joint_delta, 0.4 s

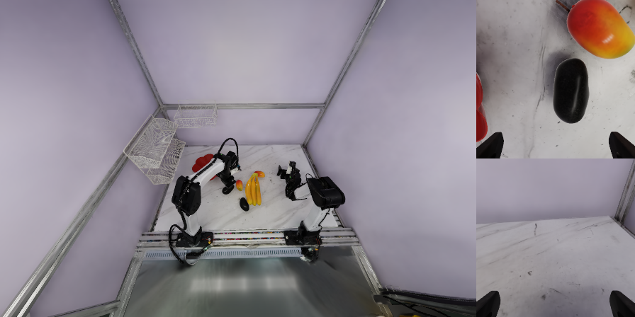R joints 4 103 26 66 11 3, 426 -295 93, 98 -11 -19, -11 -99 0, 94. L joints -30 104 88 -71 -3 20, 306 137 110, 7 3 -100, -76 -64 -7, 89. Camera -135 64 872, 64 -1 -77, -2 -100 0

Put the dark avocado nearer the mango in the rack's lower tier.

L492542538455513519499
